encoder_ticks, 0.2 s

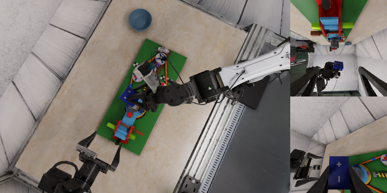R joints 46 95 76 -7 19 54, 390 18 262, 83 39 -41, 3 -76 -65, 40. L joints 5 122 115 -90 57 -82, 402 201 218, 2 -84 -54, 100 1 3, 92. Camera 318 72 845, 6 -12 -99, -89 -46 0
2572,3129,2911,1969,2260,2662,40,2106,3431,3362,1027,2698,1120,92

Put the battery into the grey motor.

2583,3232,3077,1733,2308,2598,0,2104,3429,3360,1008,2681,1121,93
